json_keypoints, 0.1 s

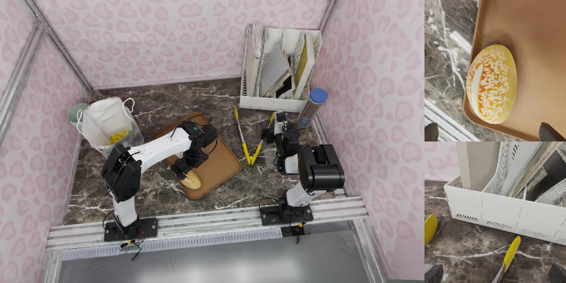R 372 -315 105, 97 4 -24, 5 -100 5, 93. L 188 62 96, -10 15 -98, 66 -73 -18, 92. Camera -176 -10 979, 48 -3 -88, -9 -100 -2
{"right": {"points": [255.8, -320.0, 133.4, 369.3, -259.1, 102.1, 375.2, -371.4, 107.5]}, "left": {"points": [199.5, 43.8, 214.4, 224.6, 20.7, 86.5, 151.0, 102.7, 106.3]}}

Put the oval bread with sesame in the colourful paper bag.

{"right": {"points": [255.8, -320.0, 133.5, 369.4, -259.0, 102.4, 375.3, -371.4, 107.6]}, "left": {"points": [199.5, 38.5, 216.5, 226.3, 9.2, 90.1, 150.7, 91.2, 105.1]}}
